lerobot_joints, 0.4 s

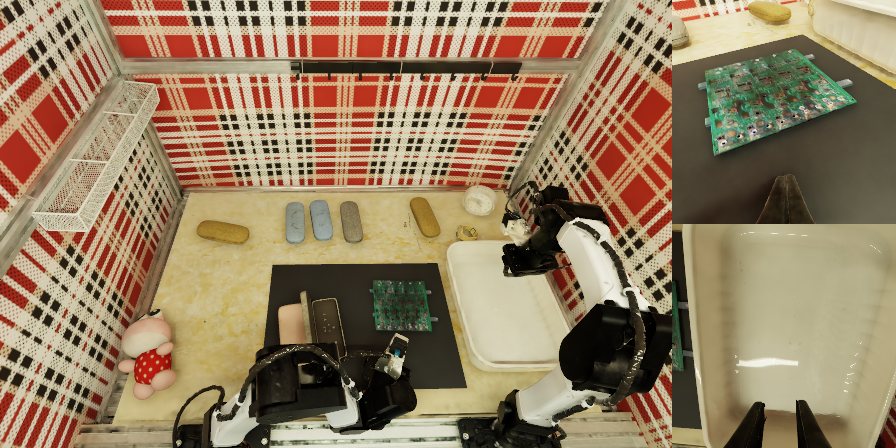R joints -12 92 86 -74 -3 -17, 314 -360 174, 16 2 -99, 9 -100 0, 19. L joints -82 121 42 46 -54 -23, 185 -82 21, 85 -40 -34, -44 -90 -6, 1. Camera -128 80 895, 64 -3 -77, -2 -100 1
{"right_j1.pos": -12.4, "right_j2.pos": 92.4, "right_j3.pos": 85.5, "right_j4.pos": -74.4, "right_j5.pos": -2.6, "right_j6.pos": -17.5, "right_grip.pos": 21, "left_j1.pos": -82.2, "left_j2.pos": 120.7, "left_j3.pos": 41.7, "left_j4.pos": 46.1, "left_j5.pos": -54.1, "left_j6.pos": -23.2, "left_grip.pos": 1}

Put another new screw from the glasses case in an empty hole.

{"right_j1.pos": -12.4, "right_j2.pos": 92.4, "right_j3.pos": 85.5, "right_j4.pos": -74.4, "right_j5.pos": -2.6, "right_j6.pos": -17.5, "right_grip.pos": 22, "left_j1.pos": -82.5, "left_j2.pos": 120.6, "left_j3.pos": 41.8, "left_j4.pos": 47.7, "left_j5.pos": -55.1, "left_j6.pos": -24.0, "left_grip.pos": 0}
